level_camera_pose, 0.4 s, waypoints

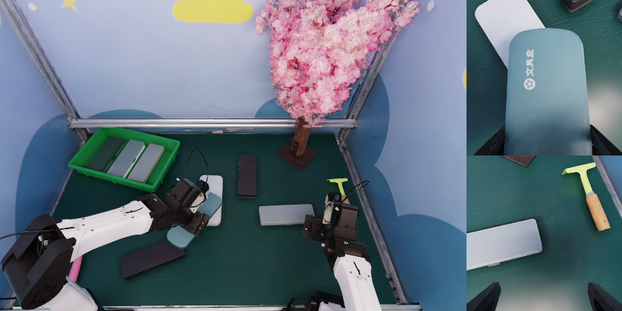R 298 791 388, 13 75 65, 98 0 -19, 92. L -107 800 416, 28 87 42, 84 -1 -54, 75. Camera 891, 1 76 65, 100 -2 0
R574698347513575565598500481092 L473700354528587542584499446075

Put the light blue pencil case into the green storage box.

L448692383525583549589499455063
